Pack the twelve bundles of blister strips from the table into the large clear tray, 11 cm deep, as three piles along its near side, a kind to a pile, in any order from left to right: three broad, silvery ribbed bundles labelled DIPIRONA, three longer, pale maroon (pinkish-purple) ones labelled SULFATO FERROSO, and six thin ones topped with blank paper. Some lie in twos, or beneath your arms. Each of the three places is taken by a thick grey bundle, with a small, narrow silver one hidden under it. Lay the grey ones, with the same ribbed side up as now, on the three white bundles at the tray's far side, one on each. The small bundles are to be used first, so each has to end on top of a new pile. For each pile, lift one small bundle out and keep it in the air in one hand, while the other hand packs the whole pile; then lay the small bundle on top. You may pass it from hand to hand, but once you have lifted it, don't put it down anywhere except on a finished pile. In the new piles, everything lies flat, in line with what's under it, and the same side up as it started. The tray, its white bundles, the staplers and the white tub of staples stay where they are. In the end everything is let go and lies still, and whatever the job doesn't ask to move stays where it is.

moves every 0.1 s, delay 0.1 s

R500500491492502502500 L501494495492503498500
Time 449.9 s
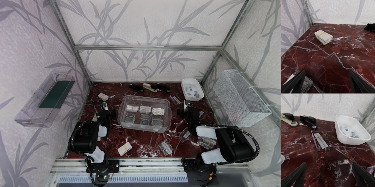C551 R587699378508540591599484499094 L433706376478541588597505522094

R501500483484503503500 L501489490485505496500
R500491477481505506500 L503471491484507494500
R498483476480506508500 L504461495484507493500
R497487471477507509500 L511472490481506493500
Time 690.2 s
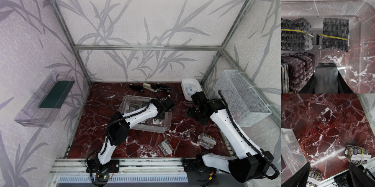C551 R589676341515595528587501451080 L529694357504592540599502486037

R517503486501520498500 L478448498503502497490
R519504485501522498505 L470447501504502495490
R521504483501524497505 L463452503504502495490
R519503485501522497500 L464464503503502496490
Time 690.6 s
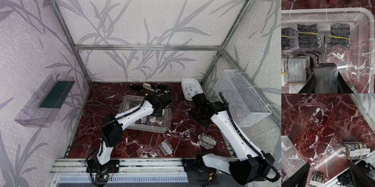C551 R592678338520595526577501436083 L522683357506591541599501484037

R518503485501521497500 L461478503502502498490
R518503485501521497500 L460489503
R519504484501522497500 L457493504
R515502487501516497500 L471489505503502497490
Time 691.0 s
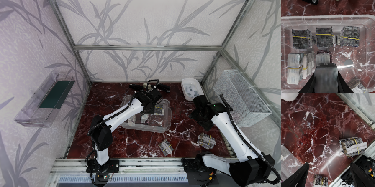C551 R596679334525594522563501423085 L509678358505592540599501484037

R515502487501516497507 L473486507504503496490
R515502487501517497507 L471488508504503496490
R517504485500519496500 L463491507504503497490
R515503486500516496500 L471490507504502497490
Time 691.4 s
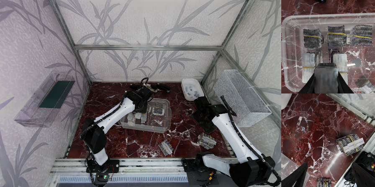C551 R599680332529594519551502414091 L497678360505592539599501484037

R515503486500516496500 L472489506505503497490
R516503485500517496500 L471490507505503496490
R517503484500519496500 L463492506504503497490
R515502486499515496500 L471490507505502497490
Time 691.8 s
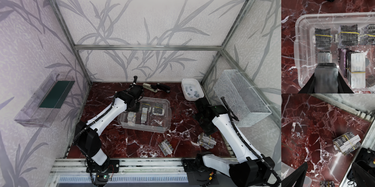C551 R601682329532594515538502407091 L486678361505592538599501484037

R515503485499516496500 L473489507506503497490
R515504484499517496500 L471491506506504497490
R517505482499519496500 L463493506505503497490
R514503485499515496500 L471491507505502497490
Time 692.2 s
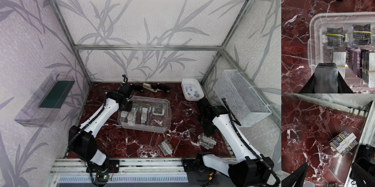C551 R604683327534593510523502403091 L474678363506592538599501484037

R515504484499517496500 L473491507506501498490
R516505482499519495500 L471493507506500498490
R517505482498519495500 L472494506505500498490
R518507480498521495500 L481492506506500498490
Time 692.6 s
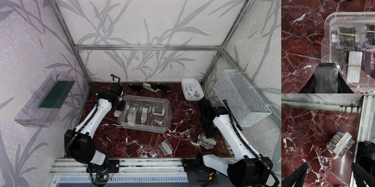C551 R607685324536593505507503400091 L462678364505592538599500486037

R520508479498524495500 L496490505506502498490
R522511477498527495500 L503491503506502498490
R523512477498529494500 L503491503506502498490
R522514479498528494500 L503491503506501498490
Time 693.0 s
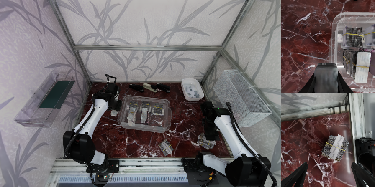C551 R612688320537593496483503401091 L459679365505592538599500487037

R520515483498525495500 L503491503506501498490
R516511487498519495500 L502491503505500498490
R512510490498513496500 L502494503504500499490
R509510490497509496500 L501498502
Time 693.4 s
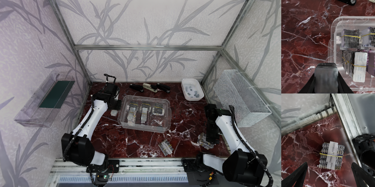C551 R617692316537592487461502408091 L459676365506590542599499486037

R508510489496507496500
R508509490496506497500
R508508490496505497500
R507508490496505497500
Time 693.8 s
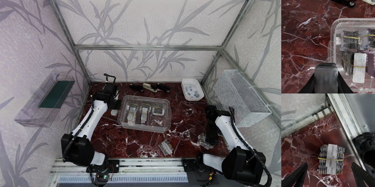C551 R618696315536592484455502411091 L459676365507590543599499486037

R506508490496504497500
R506506490496503497500
R506503491496503497500
R505501492496502497500
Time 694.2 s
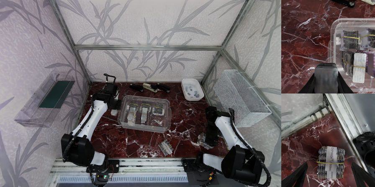C551 R619698314536592482452502412091 L459676365507590543599499486037

R504500492496501497500
R504500492496501497500
R504500492496501497500
R503500492496501498500
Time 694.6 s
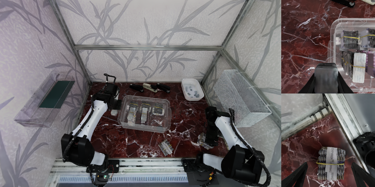C551 R619698314537591482451502413091 L459676365507590543599499486037

R502500493496501498500
R501500494497501499500
R500500496
R500499498
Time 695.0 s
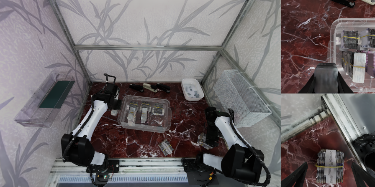C551 R620698312538590479451501413091 L459676365507590543599499486037

hold
hold
hold
hold
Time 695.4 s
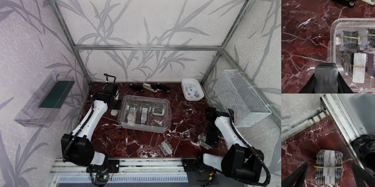C551 R620698312538590478450500413091 L459676365507590543599499486037

hold
R501509503502501500500
R501517504503503500500
R502522505504504500500
R502518507504503500500
R501515508504502500500
R500513506504501500500
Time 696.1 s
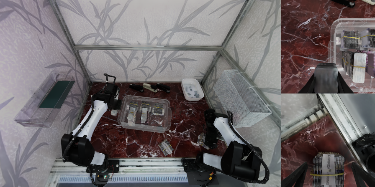C551 R621703311538590476448499415091 L459676365506590543599499486037

R499514503
R499512503502501500500
R499511503
R499511503501500500500
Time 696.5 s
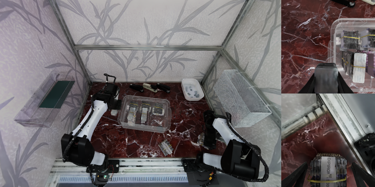C551 R621707311538590476447499415091 L459676365506590543599499486037

R499512502
R499509503
R499506504
R499503505
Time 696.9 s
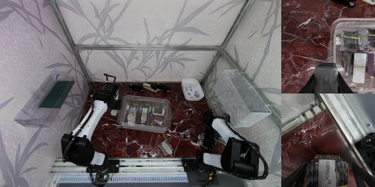C551 R621709310537589475447498415091 L459676365506590543599499486037

R499503504
R499503503
R499503503
R499502502
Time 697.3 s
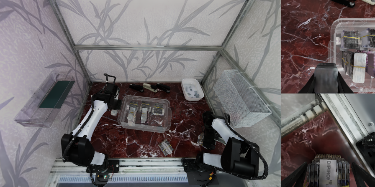C551 R621710310537590476447499415091 L459676365506590543599499486037

R499501502
hold
hold
hold
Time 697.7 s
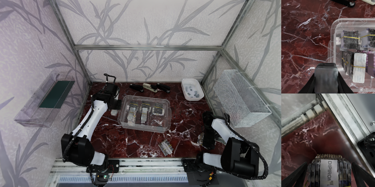C551 R621710311538590477447500415091 L459676365506590543599499486037

hold
hold
R500500500500500501460
R500500500500500501460
R500500500500500501460
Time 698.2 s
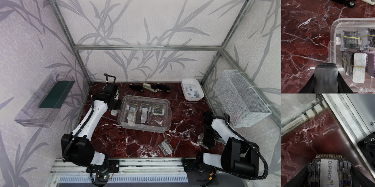C551 R621710311538590477447501415068 L459676365506590543599499486037

R499500500500500501460
R499500500500500501460
R499500500500500501460
R499491497499500501490
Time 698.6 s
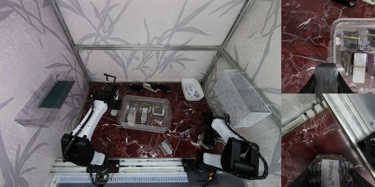C551 R621710311538590477447501415063 L459676365506590543599499486037

R498481495497500501490
R499473498499500501490
R500467502501500500490
R501475502
R500485499
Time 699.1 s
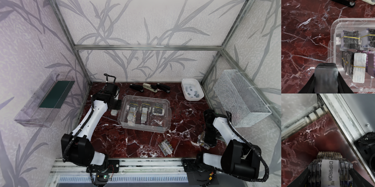C551 R620704312537590477447500415063 L459676365506590543599500486037

R499493497
R500494498
R500494499
R500494500
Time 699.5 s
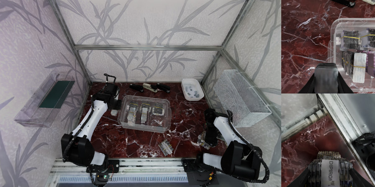C551 R620702311537590476447499415063 L459676365506590543599500486037

R500495501
R501496502
R501498501
hold
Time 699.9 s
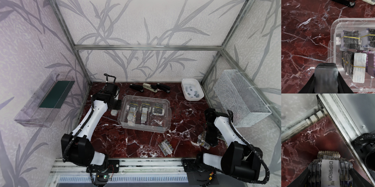C551 R620701311537590476447500415063 L459676365506590543599500486037

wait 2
R492491504500495500490
R483483507499490501490
R473480514500483501490
R468483517500480502490
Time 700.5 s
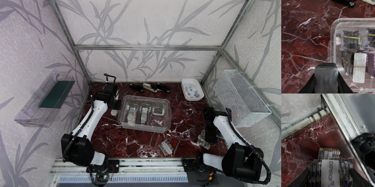C551 R617698314539590480454500411063 L459676365506590543599500486037

R476491510499487501490
R476493510499487501490
R472494513499484501490
R477496512499487501490
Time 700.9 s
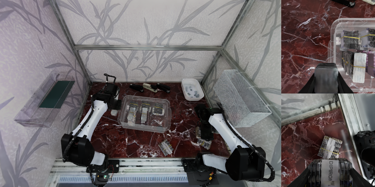C551 R609693319541591490473501404063 L459676365506590543599500486037

R475495514499486501490
R473494515498484501490
R477495513498486500490
R475495514498484500490
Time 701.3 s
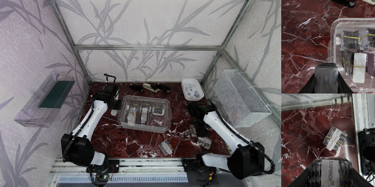C551 R600690324541591498492502400063 L459676365506590543599500486037

R472495515498482500490
R476496512498485500490
R473495515499483500490
R471495515498482500490
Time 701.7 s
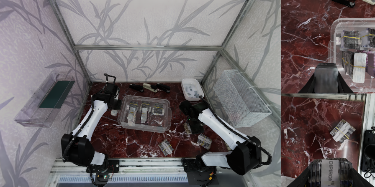C551 R591688329540591506509502400063 L459676365506590543599500486037

R475496514498484500490
R471496515499483499490
R468496515499481499490
R472497514499483499490
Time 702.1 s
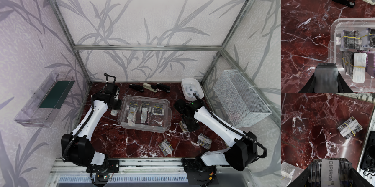C551 R583685333538592512527502404063 L459676365506590543599500486037

R470497516499482499490
R468497517499481498490
R471498516500483499490
R468498517500481499490
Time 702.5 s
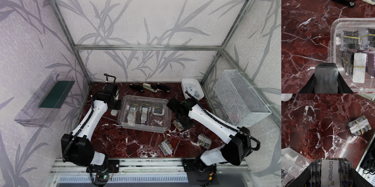C551 R572683337535592518545501410063 L459676365506590543599500486037

R466497519501480498490
R469498518502483499490
R466498519502481499490
R465498521502479499490
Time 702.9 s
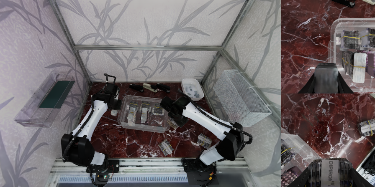C551 R563682341531592524560500420063 L459676365506590543599500486037

R470498520503482499490
R465499521503480499490
R463499522504478499490
R469499520504483500490
